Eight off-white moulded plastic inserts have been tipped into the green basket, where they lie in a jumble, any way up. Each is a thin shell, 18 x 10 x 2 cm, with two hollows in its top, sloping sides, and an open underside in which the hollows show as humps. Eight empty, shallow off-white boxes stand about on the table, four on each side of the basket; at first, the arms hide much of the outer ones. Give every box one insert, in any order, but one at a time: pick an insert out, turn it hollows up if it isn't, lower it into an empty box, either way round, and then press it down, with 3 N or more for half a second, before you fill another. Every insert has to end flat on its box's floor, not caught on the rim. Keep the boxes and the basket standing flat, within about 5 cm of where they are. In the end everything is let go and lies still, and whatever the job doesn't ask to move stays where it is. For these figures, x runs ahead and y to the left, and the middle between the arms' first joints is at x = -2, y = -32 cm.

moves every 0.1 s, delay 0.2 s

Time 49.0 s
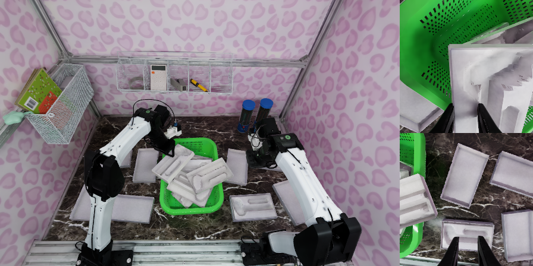C550 R555668349495595532599500516021 L467684370529596499581475447028

L420466512505470511490
L416483512502470513490
L424509508498473515490
L434526506496476516490
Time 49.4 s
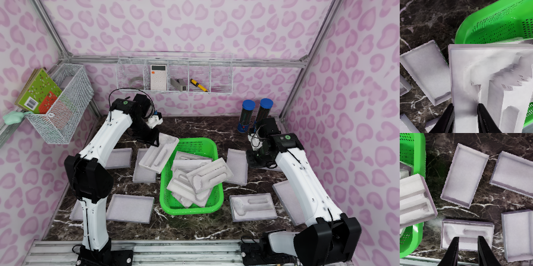C550 R555668349495595532599500516021 L446673375521597511594483471028

L451543504494481516490
L464551506494484516490
L475550508495488514490
L479548508496490512490
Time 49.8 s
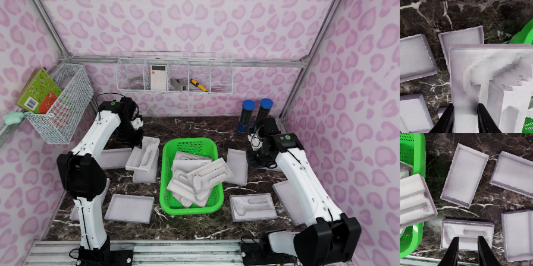C550 R555668349495595532599500516021 L430684376506600506599494491028

L482536506498492510490
L484525505499493509490
L487513504501495507490
L489507502501496505490
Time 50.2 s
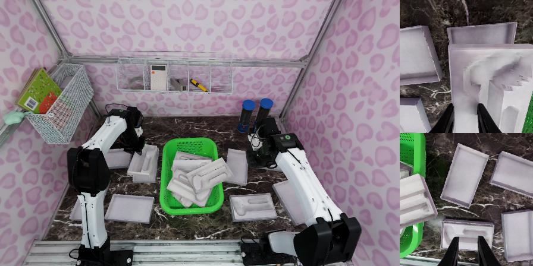C550 R555668349495595532599500516021 L427697377498600500600502499028

L491504500501497504490
L492502499500498504490
L491502498500498504490
L492502498500498503490
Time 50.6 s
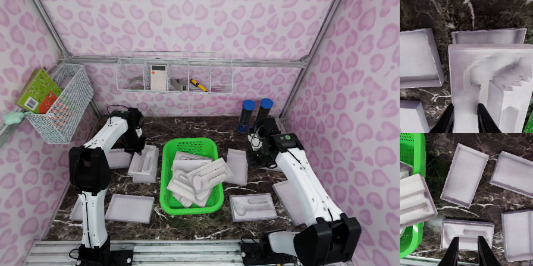C550 R555668349495595532599500516021 L426698378496600501600504500028

L493502498500498503490
L495500499
L497498500
L499497500
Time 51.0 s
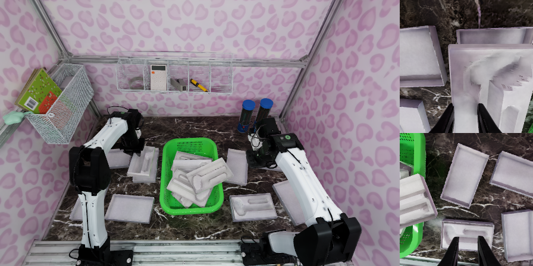C550 R555668349495595532599500516021 L424700378493600500600507502028

L500496500
L501496500
L501496500
L501496500
L501496500
L501496500
L501496500
L501496500
L501497500
L500498500
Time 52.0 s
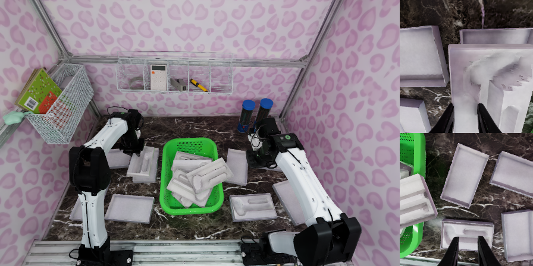C550 R555668349495595532599500516021 L424700378493600500600507502028

hold
hold
hold
L502500500499500501490
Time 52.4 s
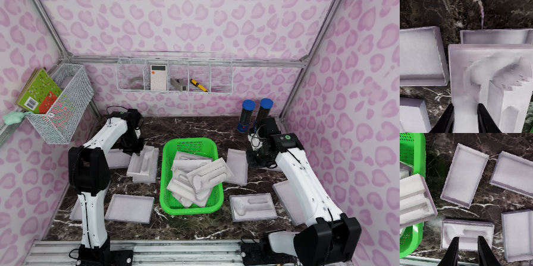C550 R555668349495595532599500516021 L424699378493600501600507502028

L503500500498500503490
L503500500498500503490
L501500500499500503490
L502504499498500502490
L502505499
L502505499
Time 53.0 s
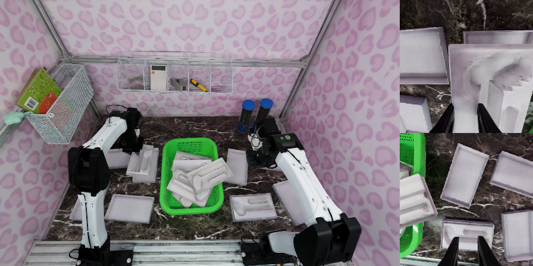C550 R555668349495595532599500516021 L423698378491600501600509504028

L502505499
L502505500
L502505500
L501506500
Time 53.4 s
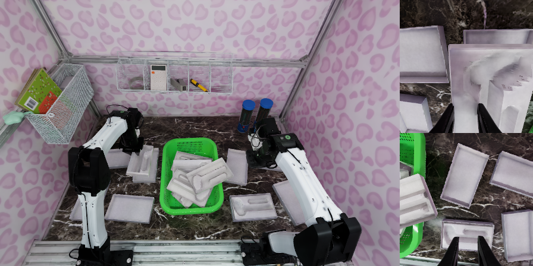C550 R555668349495595532599500516021 L424697378491600501600509503028

L500507500
L499505500
hold
hold
